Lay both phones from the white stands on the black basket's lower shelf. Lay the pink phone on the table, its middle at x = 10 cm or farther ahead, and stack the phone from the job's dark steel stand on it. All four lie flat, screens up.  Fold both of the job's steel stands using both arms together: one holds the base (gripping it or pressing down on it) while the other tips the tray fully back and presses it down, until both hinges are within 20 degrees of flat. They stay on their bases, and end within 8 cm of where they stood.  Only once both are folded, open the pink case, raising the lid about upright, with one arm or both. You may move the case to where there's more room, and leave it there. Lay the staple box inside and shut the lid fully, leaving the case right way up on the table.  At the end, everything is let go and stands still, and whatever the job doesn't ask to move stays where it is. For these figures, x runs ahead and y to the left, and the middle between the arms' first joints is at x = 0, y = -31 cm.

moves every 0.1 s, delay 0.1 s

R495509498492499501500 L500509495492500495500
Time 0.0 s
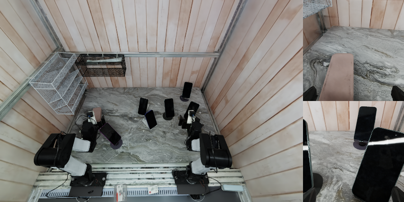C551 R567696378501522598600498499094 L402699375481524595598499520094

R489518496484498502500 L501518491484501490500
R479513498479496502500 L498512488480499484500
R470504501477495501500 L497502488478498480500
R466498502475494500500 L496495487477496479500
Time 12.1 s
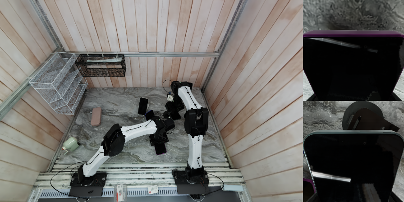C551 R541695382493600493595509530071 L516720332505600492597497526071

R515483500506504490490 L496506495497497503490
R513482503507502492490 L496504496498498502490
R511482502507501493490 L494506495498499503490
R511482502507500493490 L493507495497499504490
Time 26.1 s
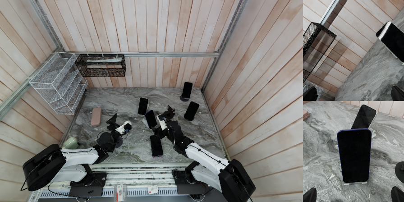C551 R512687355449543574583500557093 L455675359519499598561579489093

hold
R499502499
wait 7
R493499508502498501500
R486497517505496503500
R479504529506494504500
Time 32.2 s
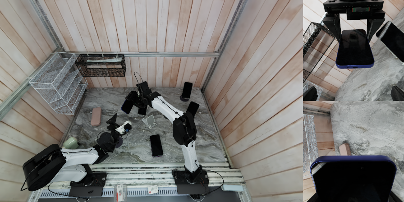C551 R463674392431562537563577489071 L455675359519499598561579489093

R499493493
R498492495
R499492496
R499493497
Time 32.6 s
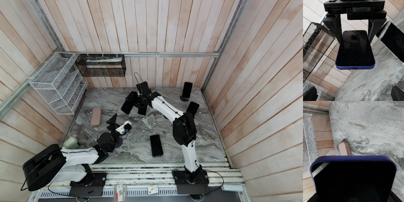C551 R463674391430562535562577487071 L455675359519499598561579489093

R499492498
R500492499
R500493499
R500493499
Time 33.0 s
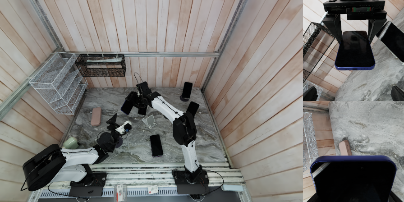C551 R463674391430562534562577487071 L455675359519499598561579489093

R500493500
R500493500
R501493500
R501494500
R501495500
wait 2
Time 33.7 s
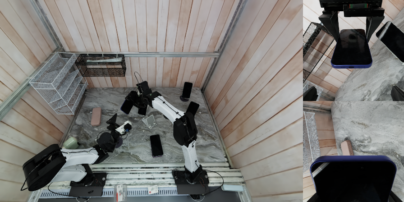C551 R463672391429561535561578488071 L455675359519499598561579489093

R500503501
R500502501
R500502501
R500502501
R500502501
R500502501 L504498509501502499500
R500502501 L508496518501504498500
R500502501 L511493528501504498500
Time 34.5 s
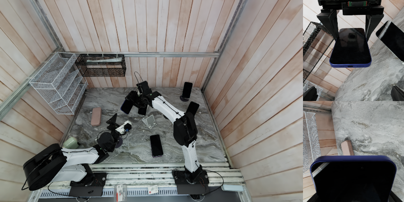C551 R463672391429561535561578488071 L454677361519501598559580488093

R500502501 L514485533503505496500
R500502501 L515482531503504496500
R500503501 L515485527503503496500
R500503501 L514487520502503496500
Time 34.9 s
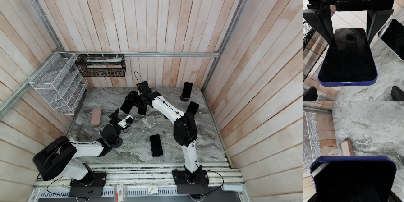C551 R463671391429561535561578489071 L456675371519500598560579488093

R500503501 L511489517502502497500
R500503500 L507490511502502497500
R500503500 L506491506501502497500
R500503500 L505493503501502497500
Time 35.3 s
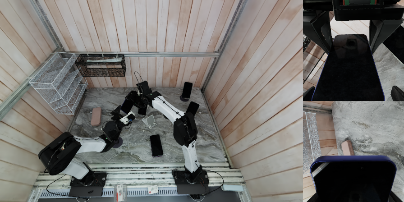C551 R463671391429561535561578489071 L458675375520500598560579488093

R500503501 L505493502501502497500
R500503500 L505492503501501497500
R500503500 L504492503501501497500
R500503500 L504494502
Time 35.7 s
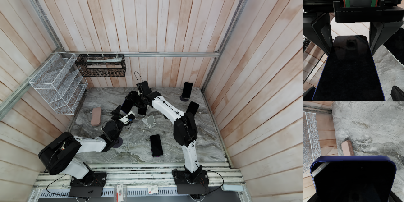C551 R463671391429561535561578489071 L459673375520499598561578488093

R500503501 L502498501
R500503500
R500502500
R500503501
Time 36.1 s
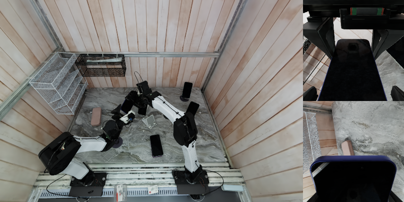C551 R463671391429561535561578489071 L459673375521498598562577488093

R500503500
R500503500
R500502500
R500502500
R500502500
R500502500
R500502500
R500502500
R500502500
R500502500
R500502501
R500502500
R500502500
R500502500
R500502500 L500500500500500500460
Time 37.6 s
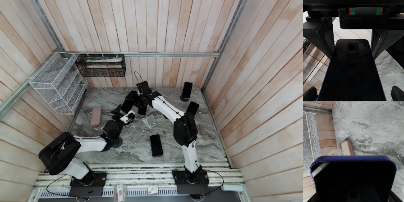C551 R463671391429561535561578489071 L459673375521498598562578488093

L500500500500500500460
R500502500 L500500500500500500460
L501500500500500501460
L500500500500500501460
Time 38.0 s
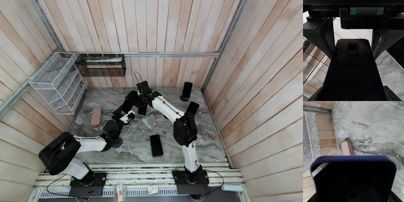C551 R463671391429561535561578489071 L459673376521498598562578488071

L501500500500500501460
R500502500500500500523
R500502500500500500523
R500501500500500499521
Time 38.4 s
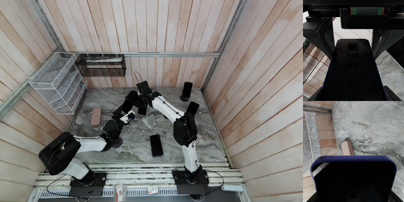C551 R463671391429560536561579490093 L459674376521501598561578487071

R501503499 L500495500
R501503498 L500493500503500498490
R501503498 L499493500503500498490
R511499495498501497500 L499493500503500498490
R521495491498502495500 L500493499503500497490
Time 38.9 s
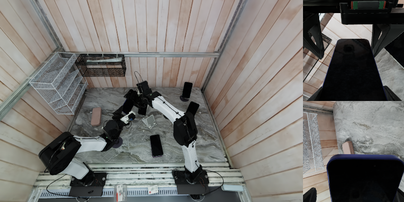C551 R463671391429560536561578489093 L459675376521501598560579486071

R532496490500508488500 L488482505503499491490
R541495490503514480500 L475473512502498485490
R541495494508519472500 L454464522499495478490
R540504496510523464500 L434454530497491471490
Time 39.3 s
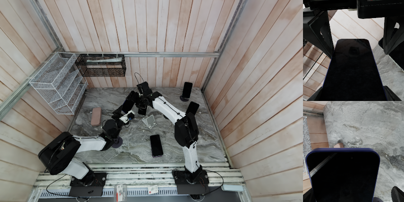C551 R468672389440568543570570486093 L456673378524502597564575483071

R538515498511524458500 L421449535495487466490
R533515502515523457500 L432462531492493465490
R529518506518522457500 L443480528487498466490
R530523507519521456500 L446490528485500466490
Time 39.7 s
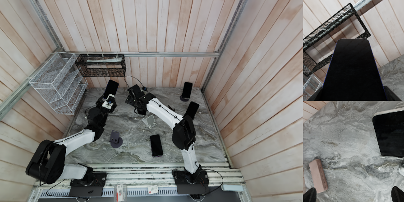C551 R473676387477577560588543479093 L427655391504495600587549499071

R529522507521519456500 L447500527481500461490
R527516507523518458500 L447507528478499457490
R522512505520513465500 L456513525480498463490
R517510503516509472500 L463516521483497472490
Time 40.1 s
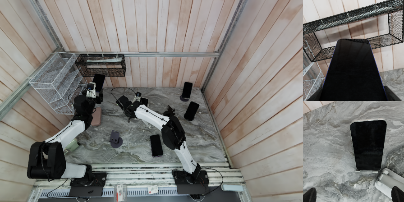C551 R475687387513567573596510473093 L406649401497505600599515502071

R515501503512507482500 L482518510487499482490
R515495504509506489500 L495514503491501489490
R513494503506505493500 L503509499494502494490
R512496502504504494500 L504503499497502496490
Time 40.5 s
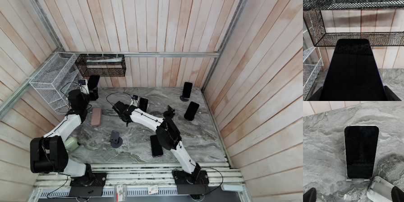C551 R476688388522559578596502471093 L400653404496516599600501503071

R511498501503503494500 L503500499498501497490
R510499501502503495500 L502499499
R509500500501503496500
R507501499501502497500
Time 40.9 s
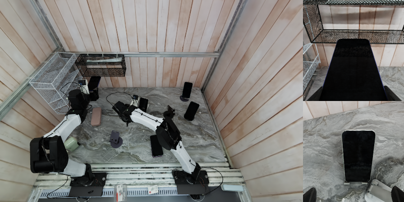C551 R477687388525556579595500470093 L401654404497517598600499503071

R506502499500501497500 L500498499
R504503499 L500497499
L500497499
L500497499
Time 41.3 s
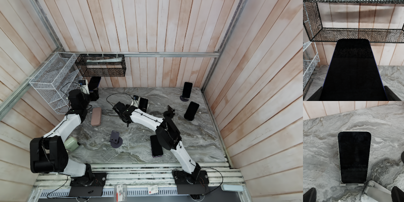C551 R479688388527555579595498469093 L401654404498518598600498503071

L500497499
L500497499
L500497499
L500497499
L500497499
L500497499
L500497500
L500497500
L500497500
L500497500
L500497500
L500497500
L500498500
L500498500
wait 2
R499504510501499502500 L502498511501500501490
R499508520502498503500 L504497522
R503517532503498504500 L505501542500501502490
R507523542503498504500 L505513557497501502490
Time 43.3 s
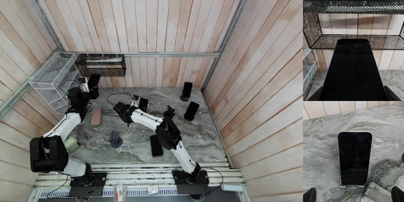C551 R480689391527554580595498469093 L403647408499513599600499501071

R508529544502498503500 L501525565495500501490
R506532541501497503500 L500530565494499501490
R502530533500496502500 L498528559494499501490
R500526528500496502500 L498526553494498501490
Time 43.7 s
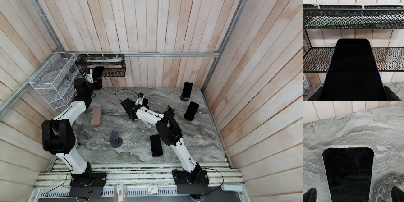C551 R487698404528554579595498467093 L403648430500512599600499500071

R497518522500497503500 L498530540494498501490
R496514517500498503500 L498535530494499501490
R495509512500498503500 L498541519493499500490
R493504510501498503500 L498542514492499500490
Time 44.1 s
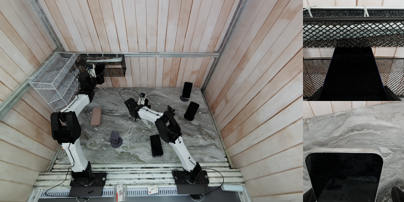C551 R488703407528555579595498468093 L403650440500511599600499500071

R494503509501498503500 L498535510493499500490
R494502508501499503500 L498528508495499500490
R494502508501499503500 L498523506496499500490
R494502508501499503500 L498523506496499501490
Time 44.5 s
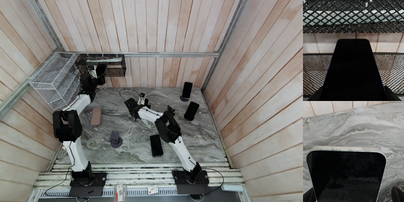C551 R487703408527555579595498469093 L403653441500513599600499500071

R496502506 L498523506496499501490
R496500504 L498523506495499501490
R496496502 L498521505496499500490
R496496501 L499515503497499501490
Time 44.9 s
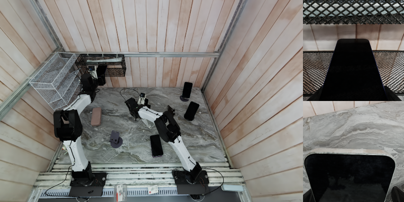C551 R487704410526555579595500469093 L403657442500516599600499500071

R498498500 L499507501
hold
hold
hold
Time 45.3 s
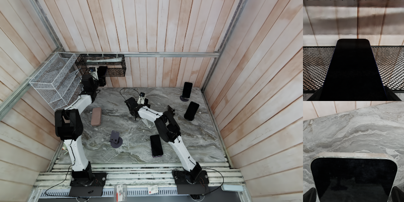C551 R487703410525555580595501469093 L403659442499517599600500501071

hold
R501501499500500500460
R501500499500500500460
R501501499500500499460
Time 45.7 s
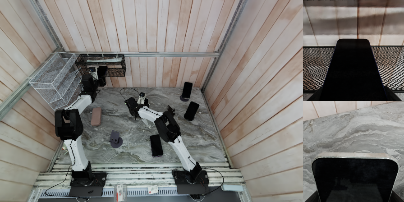C551 R486703410525555580595501470071 L403659442499517599600500501071

R502501498499500499460
R502501499499500499460
R502501499500501499460
R502501498 L501500499500500499523
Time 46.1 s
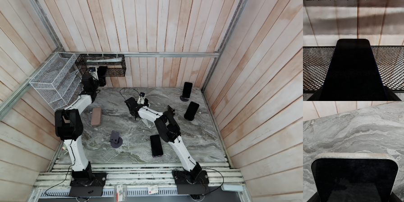C551 R486703410525555580595501470072 L403659442499517599600500501071

R502501498 L500501499500500499523
R503501499 L500500499500500499521
R503501499 L500503499
R503501499 L500504499
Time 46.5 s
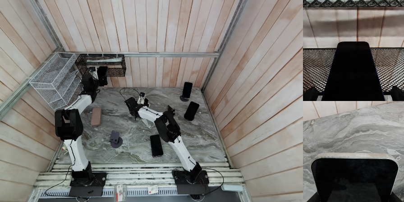C551 R486703410525555580595501470072 L403658442499515599600500501093

R502501499 L500504499
R502491503502501500490 L500501489500500500500
R502481506504502501490 L500498479501500501500
R502473509505502502490 L506498460503501506500
R501466512506502503490 L513490447506502511500
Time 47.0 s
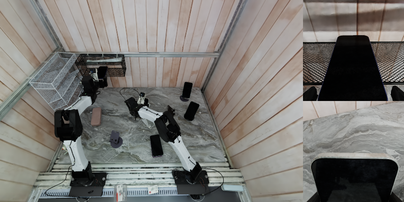C551 R487703410526554580595500469072 L403662437499518598600501501093

R500460510506502503490 L526486438510504519500
R498455507507501504490 L536486436512505525500
R492449499504499508490 L541494435512506528500
R485441492502496513490 L540502435511505529500
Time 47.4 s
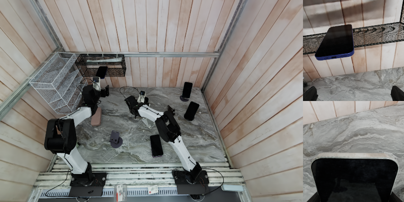C551 R487701411527555579595499469072 L415663416503513599598519494093

R469436488494489529490 L536507434511503528500
R453433484488482544490 L533508434511502528500
R450430480485478552490 L532508434511501527500
R453432476484476554490 L531508436511500526500
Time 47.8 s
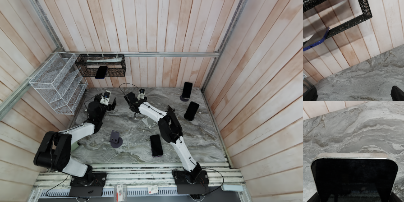C551 R479693406503569572596519479072 L430669393509508599588545488093

R464437471483476552490 L533507438511498525500
R469443464482475551490 L535508441510497524500
R470447461483475549490 L540507444509497523500
R468444461484474548490 L543506448509497521500
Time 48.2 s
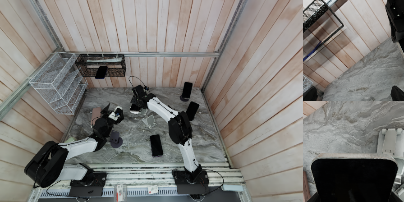C551 R476686397462577551584552484072 L448672372516501599574566487093

R472445472490479541490 L540507458506499517500
R478447481494483533490 L536510467504500514500
R481450489500488525490 L516513483501498511500
R483452493504491519490 L501512494499496508500
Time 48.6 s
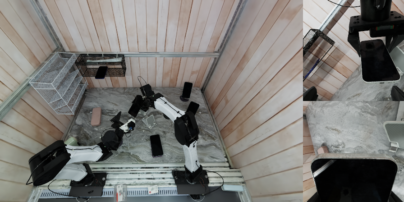C551 R474684391439572533571568481072 L464672359523497597564576488093

R484453496506493516490 L493509501499496505500
R486453498508494514490 L493509501499497504500
R487453499508495513490 L495509501499498503500
R488454500509495513490 L496510501498498503500
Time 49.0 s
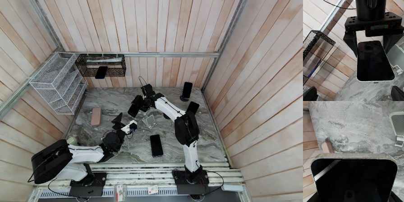C551 R473683390436570531568570481072 L463672359520496598563577490093

R489457500508496512490 L497511501498499503500
R491467501507497509490 L497510501498499503500
R494482502504498505490 L498507500
R497496502 L500503500
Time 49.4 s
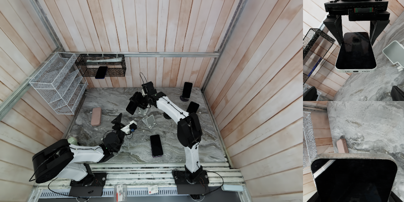C551 R470672389428561533561578489072 L462674359519498598561579490093

R499502502
R499503502
R500503502
R500504502
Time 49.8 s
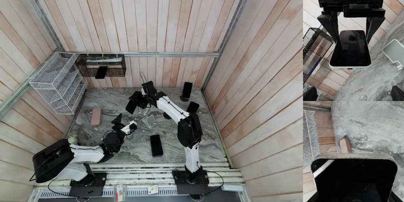C551 R470671389427560533561579490072 L462674359519498598561579490093

R500506502
R500506501
R500506501
R500507501
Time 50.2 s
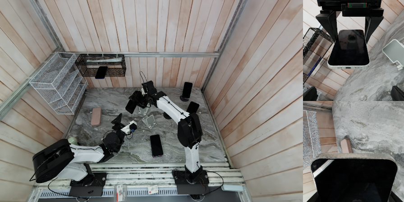C551 R470670389427560533560579490072 L462674359519498598561579490093

R500507501
R500507501
R501506501
R501504501
R501502500
hold
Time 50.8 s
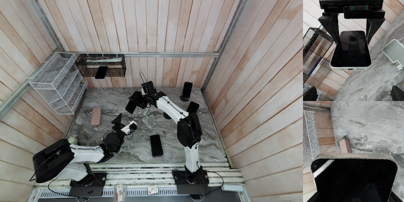C551 R470672390428561533561579489072 L462674359519498598561579490093

hold
L503500509499502499500
L506500518498505499500
L508497528498505498500
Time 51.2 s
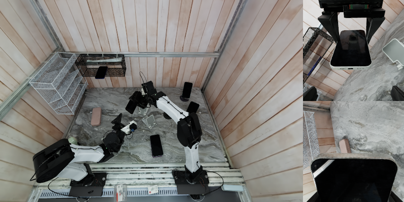C551 R470672390428561533561578489072 L461676361518499598560579489093

L512492533499505496500
L515490530500505496500
L515492526500504497500
L513492519500504498500
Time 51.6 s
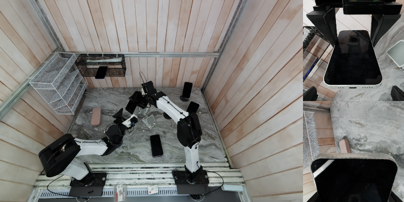C551 R470672390428561533561578489072 L463674371518500598561578488093

L511492516500503498500
L508493510501503498500
L506495506501503498500
L505496503500503498500
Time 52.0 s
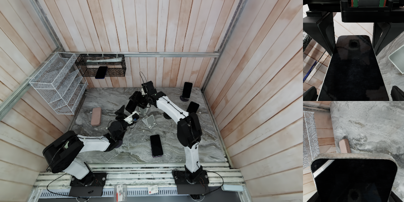C551 R470672390428561533561578489072 L465674375519501598561578488093

L505494502501502498500
L505494502501502497500
L504493502501502497500
L504494502501502498500
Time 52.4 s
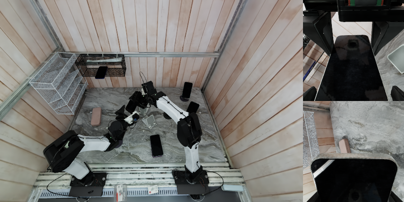C551 R470672390428561533561578489072 L465674375520501598561578487093

L503495501
L501497501
hold
hold
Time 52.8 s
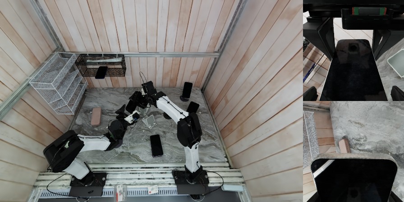C551 R470672390428561533561578489072 L466673375521500598562577487093

hold
hold
hold
L500499500500500499460
L500499500500500499460
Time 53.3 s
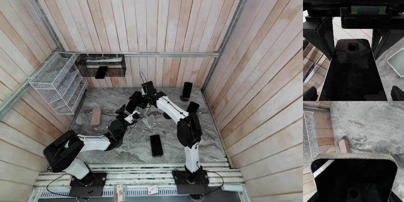C551 R470672390428561533561578489072 L466673375521500598562577486075

L500499500500500500460
L500499500501500500460
L500499500501500500460
L500499500500500500460
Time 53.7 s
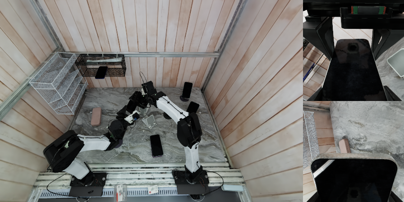C551 R470672390428561533561578489072 L466673375521500598562577486071

R500500500500500500523 L500499500
R500500500500500500523 L500499500
R500500500500500500521
L500495500
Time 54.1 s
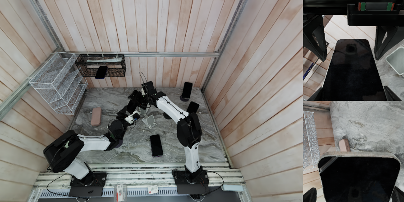C551 R470672390428561533561578489093 L466674375521502598561578485071

L500493500503500498490
L500493499503500498490
R508495495499499500500 L500493500503500498490
R516489489499498499500 L499493500502500498490
R536484480500497499500 L487481509501497488490
